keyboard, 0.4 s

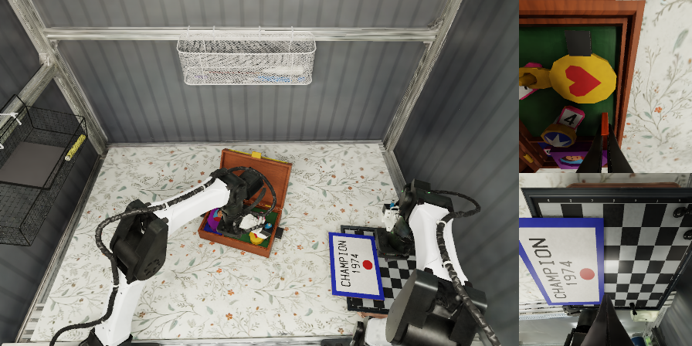R 335 754 332, 0 100 -1, 99 0 -10, 0. L -77 824 442, -1 100 0, -30 0 -96, 8. Camera 882, 0 77 63, 100 0 0

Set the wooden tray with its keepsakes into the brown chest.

L> a1 r2 s2 j1 z13
